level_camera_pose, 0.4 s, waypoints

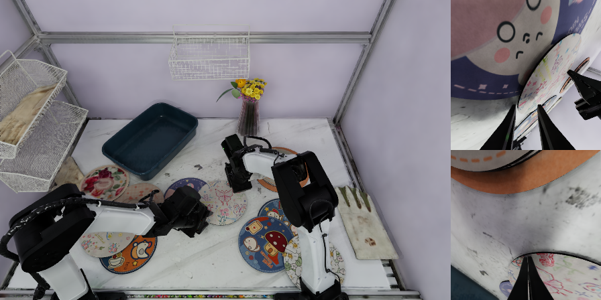R 31 808 518, -11 96 24, 28 27 -92, 0. L -63 799 384, 50 78 38, 41 -60 68, 31. Camera 824, 0 76 64, 100 0 0
R508702379489596524528527408000 L484700346550578538541440568031

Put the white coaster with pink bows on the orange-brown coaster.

R508703377489597520529523407000 L487690349560559554532420551025
